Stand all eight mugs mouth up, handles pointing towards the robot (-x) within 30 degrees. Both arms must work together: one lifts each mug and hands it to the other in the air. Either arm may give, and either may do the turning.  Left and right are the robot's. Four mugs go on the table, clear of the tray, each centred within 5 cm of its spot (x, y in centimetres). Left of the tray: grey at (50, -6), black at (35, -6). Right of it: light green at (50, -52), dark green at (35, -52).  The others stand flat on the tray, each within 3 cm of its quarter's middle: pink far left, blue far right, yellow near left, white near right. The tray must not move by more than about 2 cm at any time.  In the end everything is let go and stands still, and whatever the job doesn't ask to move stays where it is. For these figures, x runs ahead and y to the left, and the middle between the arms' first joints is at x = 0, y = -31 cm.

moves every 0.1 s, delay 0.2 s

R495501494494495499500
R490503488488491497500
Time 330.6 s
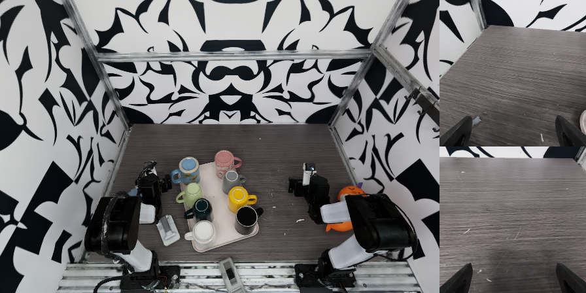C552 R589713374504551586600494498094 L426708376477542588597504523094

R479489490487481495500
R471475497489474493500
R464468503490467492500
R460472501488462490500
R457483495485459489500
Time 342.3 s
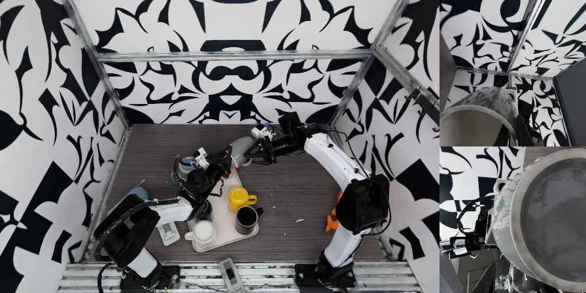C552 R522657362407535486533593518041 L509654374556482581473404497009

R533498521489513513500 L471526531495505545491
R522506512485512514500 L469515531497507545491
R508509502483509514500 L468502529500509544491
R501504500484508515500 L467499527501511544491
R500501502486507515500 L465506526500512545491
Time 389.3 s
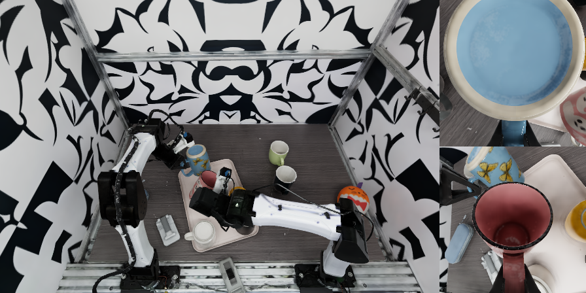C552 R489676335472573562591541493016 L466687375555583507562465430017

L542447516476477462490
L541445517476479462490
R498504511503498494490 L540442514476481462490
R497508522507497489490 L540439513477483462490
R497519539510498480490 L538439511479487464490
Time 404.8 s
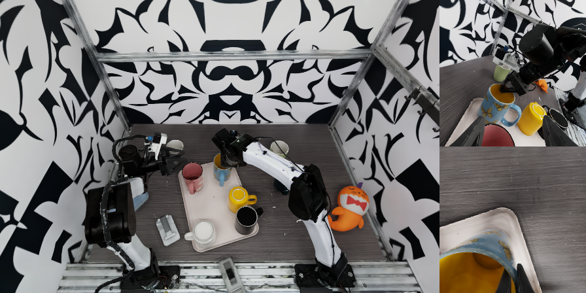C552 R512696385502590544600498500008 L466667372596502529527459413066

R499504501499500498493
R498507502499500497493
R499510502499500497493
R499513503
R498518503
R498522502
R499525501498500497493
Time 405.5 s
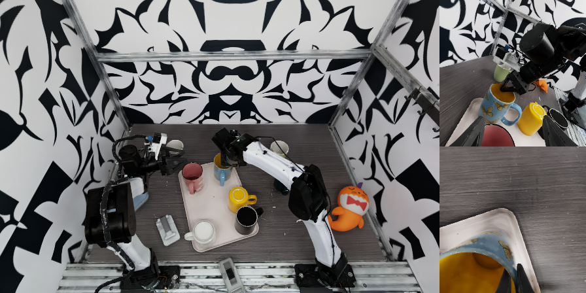C552 R512696385502590544600498500008 L466667372596502529527459413066

R501529500497500496493
R501526499497500496527
R501523499497500497527
R503520497496500496520
R507520491493500493500
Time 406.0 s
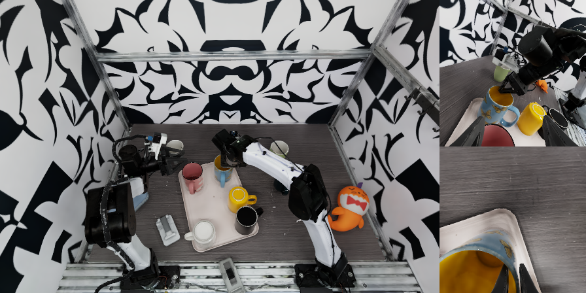C552 R512697386501589546600499499033 L466667372596502529527459413066

R510511486492501493500
R511501482492502493500
R509485471493504494500
R508473460493506496500
R508471440492509497500
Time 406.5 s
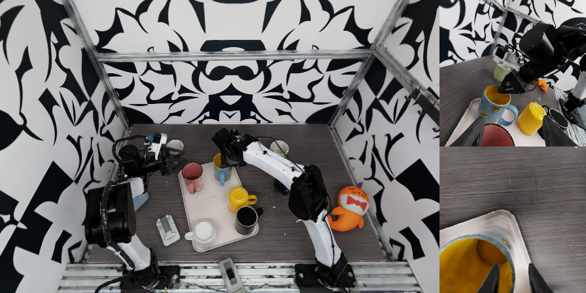C552 R513694385503589545600498497033 L466667372596502529527459413066

R511477427491511497500
R515492418490513496500
R520508414488514493500
R521521415487516492500
R521525417487516492500
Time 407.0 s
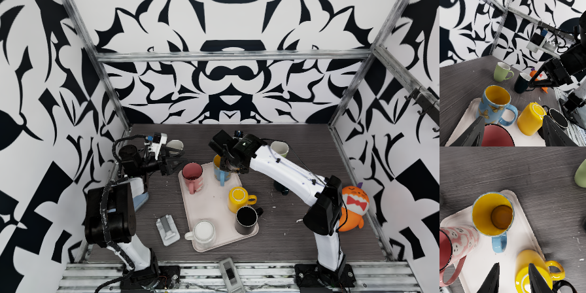C552 R512675360500590544599506487033 L466667372596502529527459413066

R520528420488516494540
R518529422490516495540
R519538430491513494540
R521549437491510493522
R525555461492508490512
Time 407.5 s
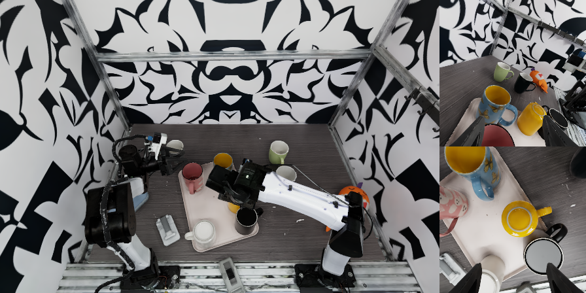C552 R514677330501593538596510473082 L466667372596502529527459413066

R523553481493506489500
R516539493494504490500
R512529495494502490500
R511521495495501491500
R512521493494501490500
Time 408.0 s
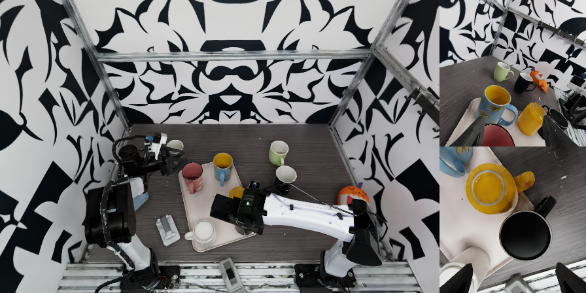C552 R518688321504593535594508467093 L466667372596502529527459413066

R514521493494501489500
R515521492494500488500
R514520493494500488500
R512517494495500490500
R508511496497500493500
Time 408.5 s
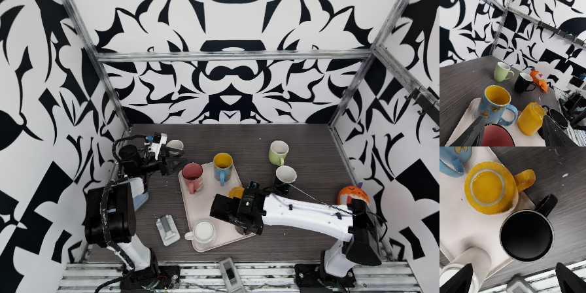C552 R519690320507594533594505466093 L466667372596502529527459413066

R505505498498500496500
R502500500
hold
hold
R498498501
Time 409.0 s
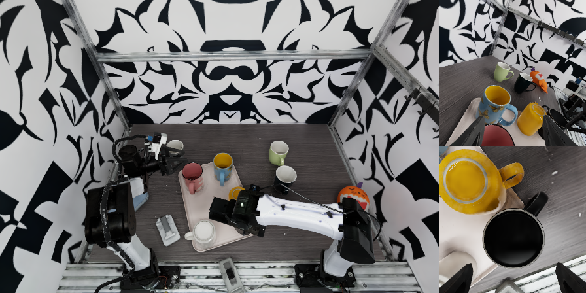C552 R522693319514594530594497465093 L466667372596502529527459413066

R497498501
R497498501
R497498501
R498498501
R498498501
R498498501
R498498501
R499499500
R500500500
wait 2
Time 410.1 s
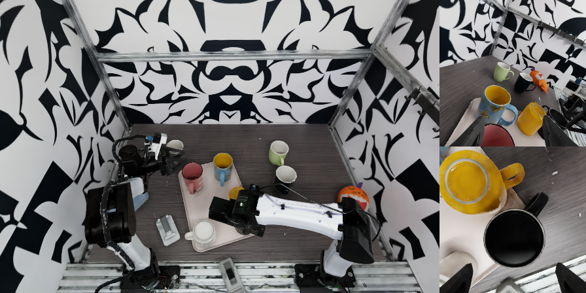C552 R521693320513594530594498465093 L466667372596502529527459413066

R497506504501499502500 L509500504501497500500
R494512508502498504500 L518499508501495500500
R497523511503498503500 L536500506501496500500
R502531512502497502500 L549500502500498500500
R504533513502498501500 L547501498500499500500
R504531513502498501500 L539501497500499500500
R502527512 L520502499500497500500
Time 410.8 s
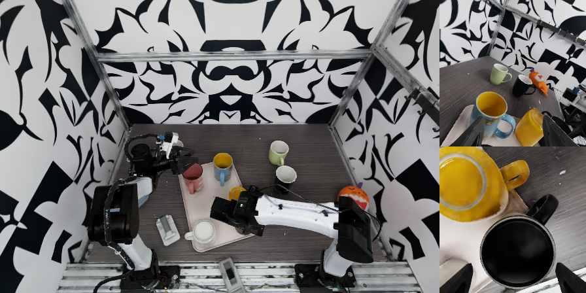C552 R522700322512594530594499466093 L479667372596502527525459412066

R502526510502498500500 L508502500500496500500
R502521507 L500502501500496501500
R503518505501499498500 L499502499500497501500
R503512503 L500502498
R503508502 L500501498
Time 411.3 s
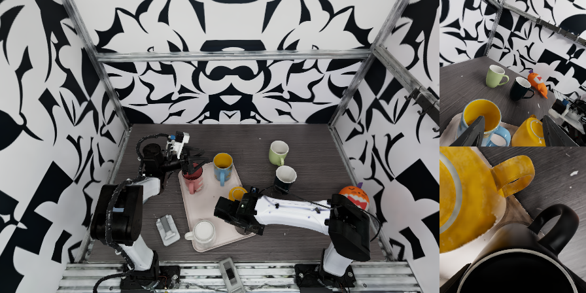C552 R523708325511594531594500466093 L486667373596502527525459413066

R503506502501499499465 L500501497
R504505501501499499465 L501502498
R503505501501499499479 L501503498
R503505501501499499479 L501502499
R503505501501499499479
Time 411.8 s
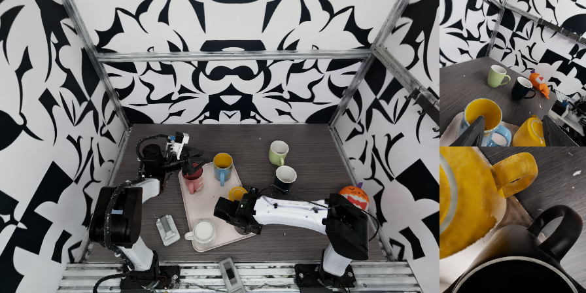C552 R523709325512594531594499467080 L486667372596502529527459413066

R506499499500500498490
R508494496499500496490
R505483493499501499490
R503471489498502502490
R506457482496503510490
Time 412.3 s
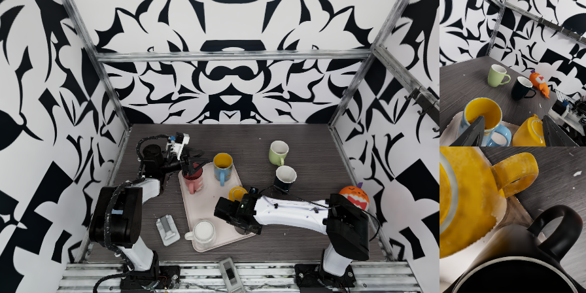C552 R523709325512594531594499467080 L486668372596502529527459413066

R509443476495505519490
R511430473493506529490
R515428474490508534490
R511432488485510536490
R505435502482511538490
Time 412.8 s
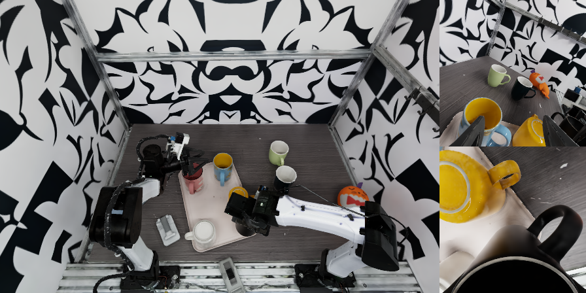C552 R527691319490596526591519463080 L486668372596502529527459413066

R493439522481512538490
R480433534481510541490
R467430548483508543490
R461433555483506543490
R457442557482503544490
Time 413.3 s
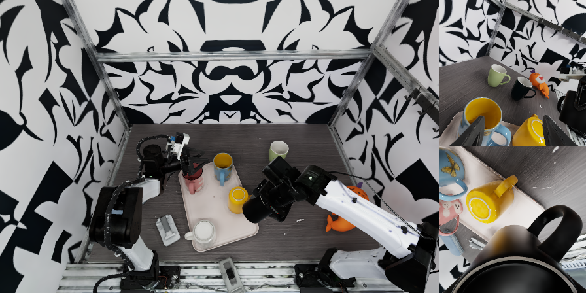C552 R533673332459590512564538433080 L486668372596502529527459413066

R455444559483502545490
R453451557482500546490
R450454555482499547490
R449464546481496545490
R449472537481494543490
